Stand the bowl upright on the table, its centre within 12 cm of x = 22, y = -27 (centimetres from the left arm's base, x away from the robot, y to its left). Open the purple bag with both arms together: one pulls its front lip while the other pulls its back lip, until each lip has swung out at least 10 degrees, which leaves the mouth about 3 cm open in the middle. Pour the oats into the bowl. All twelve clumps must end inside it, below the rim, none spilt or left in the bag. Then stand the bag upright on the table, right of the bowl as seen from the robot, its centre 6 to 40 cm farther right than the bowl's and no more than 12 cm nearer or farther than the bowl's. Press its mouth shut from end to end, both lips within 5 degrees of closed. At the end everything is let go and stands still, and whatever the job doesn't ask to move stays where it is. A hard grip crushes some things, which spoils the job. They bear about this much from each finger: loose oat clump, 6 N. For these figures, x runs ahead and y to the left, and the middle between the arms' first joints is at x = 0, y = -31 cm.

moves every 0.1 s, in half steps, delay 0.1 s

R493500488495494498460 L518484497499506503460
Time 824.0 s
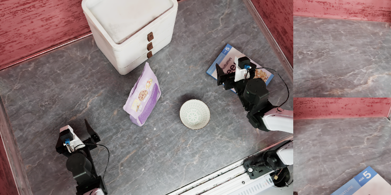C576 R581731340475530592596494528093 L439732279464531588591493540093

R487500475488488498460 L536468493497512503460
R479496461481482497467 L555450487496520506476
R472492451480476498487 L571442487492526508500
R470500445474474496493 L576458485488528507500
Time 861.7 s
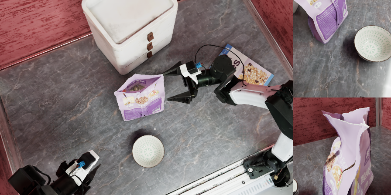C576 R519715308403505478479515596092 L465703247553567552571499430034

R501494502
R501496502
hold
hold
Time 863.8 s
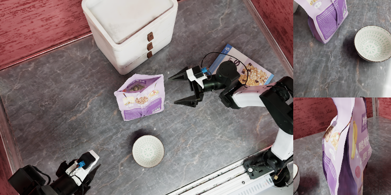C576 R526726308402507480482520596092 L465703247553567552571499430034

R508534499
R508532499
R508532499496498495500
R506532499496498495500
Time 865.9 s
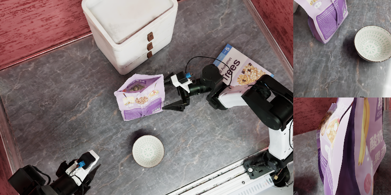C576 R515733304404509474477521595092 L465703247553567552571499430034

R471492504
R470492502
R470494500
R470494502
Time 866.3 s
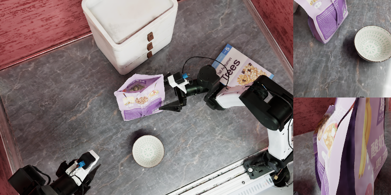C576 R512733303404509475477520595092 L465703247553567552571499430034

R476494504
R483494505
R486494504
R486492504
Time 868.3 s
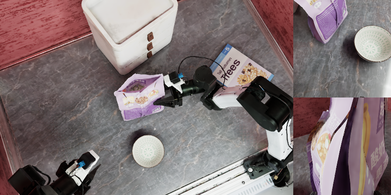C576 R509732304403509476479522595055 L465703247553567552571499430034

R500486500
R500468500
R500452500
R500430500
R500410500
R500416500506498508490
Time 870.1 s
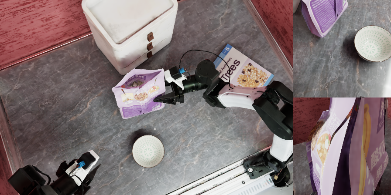C576 R509721304403510476478522595055 L465703247553567552571499430034

hold
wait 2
R501504502
R501506502
R501506502
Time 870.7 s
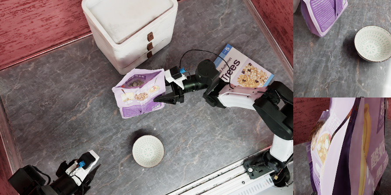C576 R509720304403509476478521595055 L465703247553567552571499430034

R501506502
R501486497490498498490
R504464494482496494490
R507438482471492488490
R511418469461488484490
R520430450452484479490
R527454436446482475490
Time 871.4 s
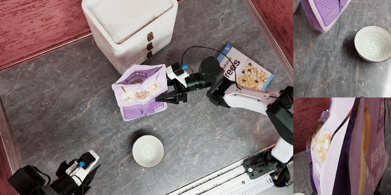C576 R510710301404509474477531592055 L465703247553567552571499430034

R534488422441480469490
R537512413438480466490
R541526407436480462490
R542524406436480462490
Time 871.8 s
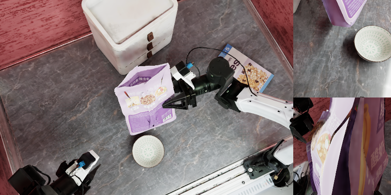C576 R515701291407510465474550583055 L465703247553567552571499430034

R541518408439480463490
R542514410441480464490
R542520410442480462490
R544528409441478460490
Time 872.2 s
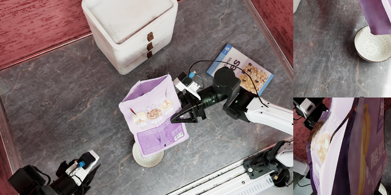C576 R521699278411511456476571567055 L465703247553567552571499430034

R544540409443478457490
R545546411443478457490
R543552412444478455490
R544554414445476454490
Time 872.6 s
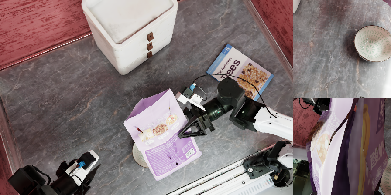C576 R528701266416513447482586548055 L465703247553567552571499430034

R544552414448476455490
R547552412448474455490
R549552412447474453490
R549548412447474453490
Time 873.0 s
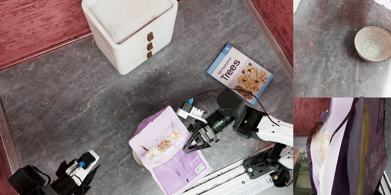C576 R533706254424514437494596529055 L465703247553567552571499430034

R549546412448474455490
R550542413450474458490
R531526441452480460490
R513508470456486458490
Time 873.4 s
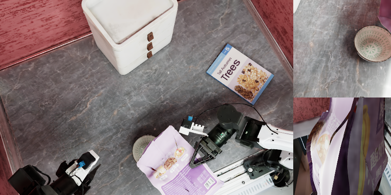C576 R540713242432513428511599508055 L465703247553567552571499430034

R496500495461490460490
R490504502462492457490
R486506504462492457490
R488510503461492456490
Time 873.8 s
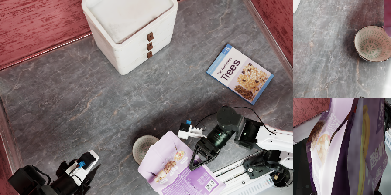C576 R539711240435511425523597494055 L465703247553567552571499430034

R489510505463492455490
R488506507463494455490
R487504510464494457490
R487508510463494455490
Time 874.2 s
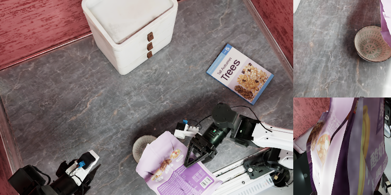C576 R536709242436510424535592483055 L465703247553567552571499430034

R486512513462494453490
R486510513463494455490
R492512508468494461490
R495514504472492464490
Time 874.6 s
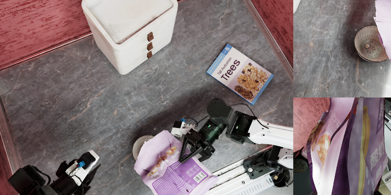C576 R532707244436510424546584473055 L465703247553567552571499430034

R495514504472492466490
R492512506472492466490
R496514506476492469490
R496514506476492469490
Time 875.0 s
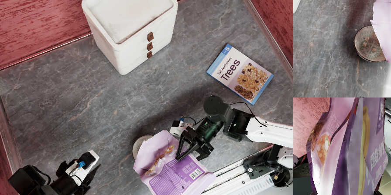C576 R530705246437510423552579467055 L465703247553567552571499430034

R496516506474492470490
R499518503476492473490
R502522499479492476490
R506518498483492481490
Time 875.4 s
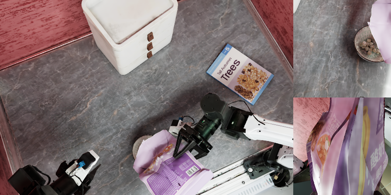C576 R529705247437511423557573463055 L465703247553567552571499430034

R506516498485492485490
R506516498486492487490
R506516498487492486490
R504514498489492489490
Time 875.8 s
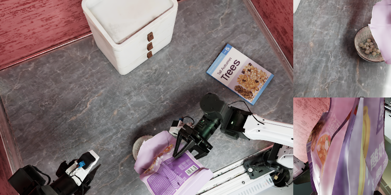C576 R529705247438510422560571462055 L465703247553567552571499430034

R504508498492494492490
R503504497496496495490
R503502497
hold
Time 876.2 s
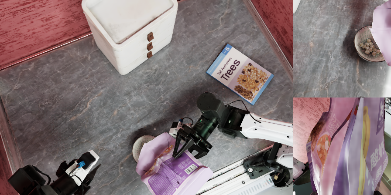C576 R529707247440510420563567461055 L465703247553567552571499430034

hold
hold
hold
hold
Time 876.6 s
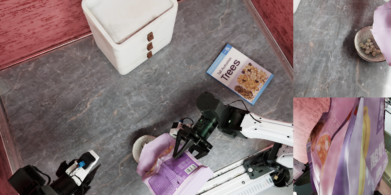C576 R530707247440510420564566460055 L465703247553567552571499430034

hold
R499496503506502508490 L500500500500500500540
R498492505511504515490 L500500500500500500540
R498484510518508527490 L500500500500500500539
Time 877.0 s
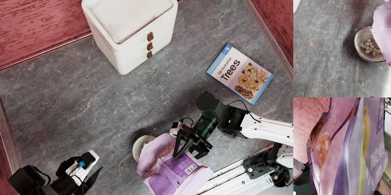C576 R530707247440510420564566461055 L465703247553567552571499430063

R497478514526510537490 L500500500500500500519
R499474518531514543490 L500500500500500500510
R500472520535518546490
R505474526539520546490
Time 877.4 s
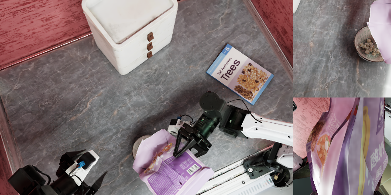C576 R529705248438508422553578466055 L465703247553567552571499430092

R506476534543522545490
R511482545547524543490
R515492550549524538490
R518502553548524532490
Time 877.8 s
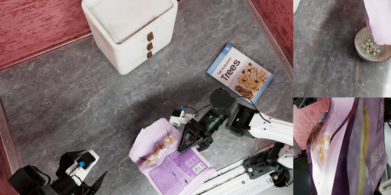C576 R531700252431508428532592479055 L465703247553567552571499430092

R520508552547524528490
R520506552546524526490
R520502552549524527490
R520502552549524527490
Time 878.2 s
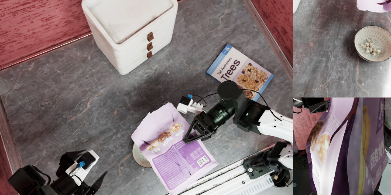C576 R534700260423511437517598497055 L465703247553567552571499430092

R519502550549524527490
R521504550549522527490
R523506549548522525490
R523508549548522525490
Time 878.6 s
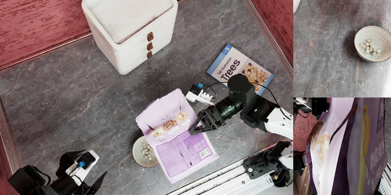C576 R537700268416512447503598518055 L465703247553567552571499430092

R521508550550522524490
R520510548552520526490
R519510549557520526490
R517512545559518527490
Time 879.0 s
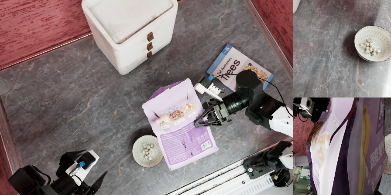C576 R540701275411513456496593537055 L465703247553567552571499430092

R514514544560518524490
R512514543562516523490 L520498516500506500500
R513518545561516522490 L538496532500512500500
R512520543556516519490 L556492550501518502500
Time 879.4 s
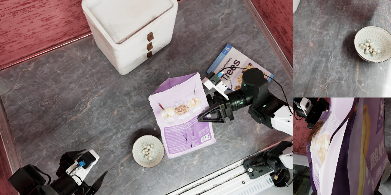C576 R543703281407513464488580559055 L467703248554567551570498429092

R508524540548516516490 L560488559501518502500
R507524536545514513490 L556486565503516501500
R503516527535512511490 L532492549501508502500
R505514528533512512490 L533494551501508502500
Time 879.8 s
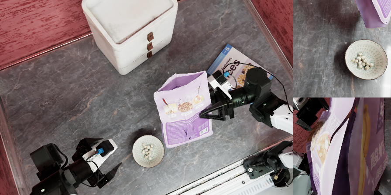C576 R544706286405512470485565574055 L478702256561567544560498420092

R506516530535514511490 L541492554501510502500
R510522533535516511490 L556490565502518504500
R507516527530514509490 L537494552502512504500
R504522524530512509490 L534496553502510506500
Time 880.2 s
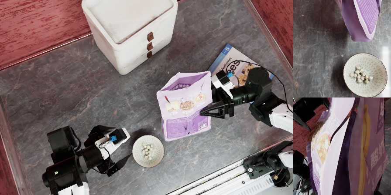C576 R545708289404511474484554583055 L487700263565566538552497415092

R503530523530512509490 L539496555502510506500
R503542523533514510490 L552492567502516506500
R503532518525514509490 L537494552502512506500
R500532515527514508490 L535496552502510506500
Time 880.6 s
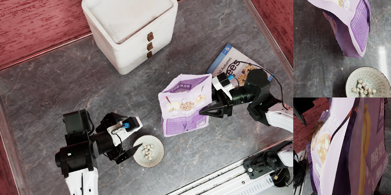C576 R546714291404511476483545588055 L495699271569566531544497410092

R499534513530512509490 L542496552502512506500
R498548510530512509490 L558494564502518506500
R499540509523512508490 L543498549502514506500
R497532508523512508490 L538500547501512506500
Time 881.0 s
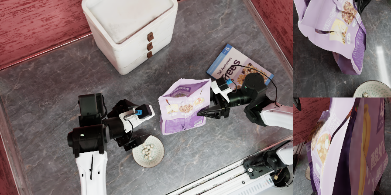C576 R546721291403511477483538591055 L504698279571565525536498407092

R497522508525512509490 L536498543501512506500
R496526506524512509490 L542496547502514506500
R496528502520510507490 L541502539500512504500
R496520500518510506490 L529506527498508505500
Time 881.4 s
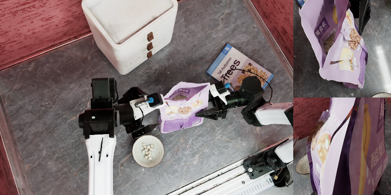C576 R545727292403510479483531593055 L510696286573565521528499404092

R496510502518510507490 L520506522498506505500
R498508501516510506490 L518506521498506505500
R501512502511510504490 L517506519500506504500
R500510500511510504490 L516508517500506504500
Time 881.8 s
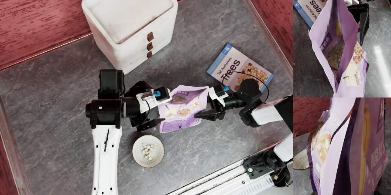C576 R545729292403509479482526595055 L514696290573566517524498403092

R500508500511510504490 L514508513500506504500
R500510500510510502490 L513506516500506504500
R500510500508510503490 L515506515500506504500
R501508502507512501490 L512508512500506504500
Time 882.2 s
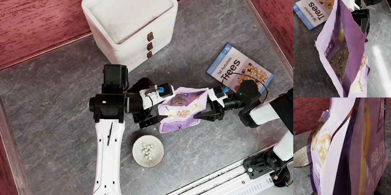C576 R544731291403509479482524595055 L516695292574566515522498403092

R501506502505512502490 L509510507
R501502502505512502490 L504510505
R501500502505510502490 L502510506
R501502502503510501490 L502508506
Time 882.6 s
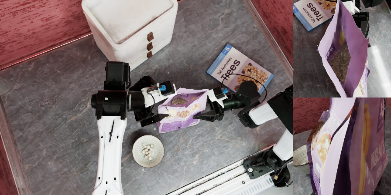C576 R544732291403508479482522596055 L517696292574566514521497402092

R501502502503510501490 L502508506
R501502502503510501490 L502508506
R500500504502508499490 L500506504
R500500504 L499504503
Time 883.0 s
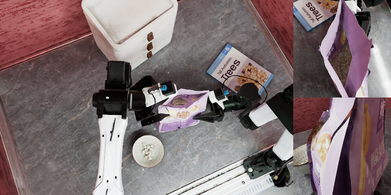C576 R544732291402508482484520597055 L518696293573567513520497402092

R500500504
hold
hold
hold
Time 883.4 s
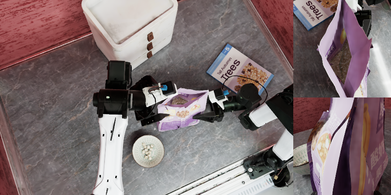C576 R544732291402508484486521597055 L518697293573567513520498402092

hold
hold
hold
hold
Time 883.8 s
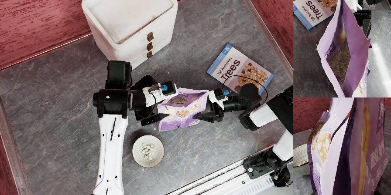C576 R544732292402509484486521597055 L517697293573567513520498402092

hold
hold
L518508506500498500500
L535518511
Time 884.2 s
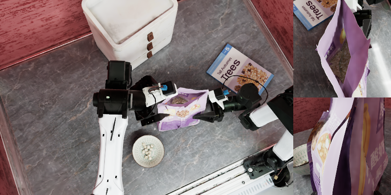C576 R544732292402509484487521597055 L518697293573567513520498402092

L550522516500496500500
L551518517
L539512520502492499500
L529508522502492499500
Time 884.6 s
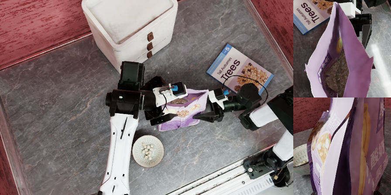C576 R544732292402509484486521597055 L526701294573568512519497402092

L521506519502492499500
L518506516502494499500
L516508513
L515508511
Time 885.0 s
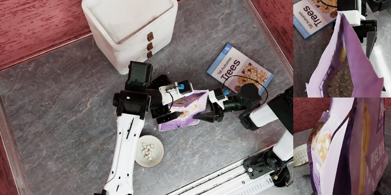C576 R544732292402509484486521597055 L529702295573567514520498402092

L515508511
L517512510
L513512510
L508514509
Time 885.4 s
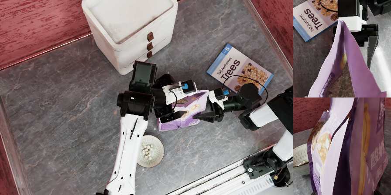C576 R544732292402509484486521597055 L532702296573567515520499402092

L501512508
L499514509
L501514506
L501514506
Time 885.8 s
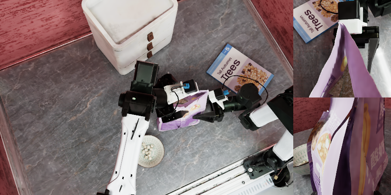C576 R544732292402509484486521597055 L533702296573567515521500402092

L500512504
L499508503
hold
hold
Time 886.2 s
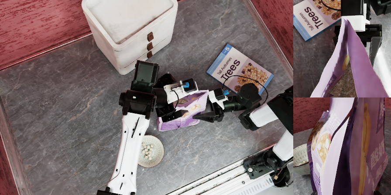C576 R544732292402509484486521597055 L533704297572567515522498402092

hold
L500498500500500500460
L500498500500500500460
L501498502500500500460
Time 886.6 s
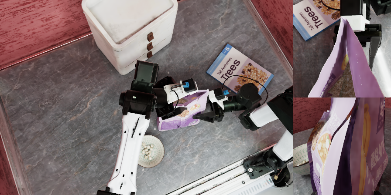C576 R544732292402509485487521597055 L533704297572568515522498403063

R498500496 L503496503502500499460
R498500496 L504494505503502497463
R498500494 L507490506505502496483
R498500494 L509488501502502495494
